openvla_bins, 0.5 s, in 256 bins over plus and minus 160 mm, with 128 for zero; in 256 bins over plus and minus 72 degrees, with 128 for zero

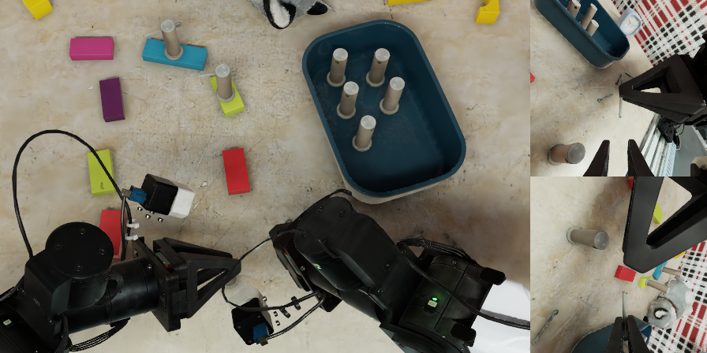R 20 66 757, -51 -21 83, -46 -75 -47, 3. L -44 98 746, 87 -16 47, 49 30 -82, 15. Camera 853, 0 -36 -93

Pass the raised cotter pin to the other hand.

128 128 128 128 128 128 0 128 127 128 128 128 128 43
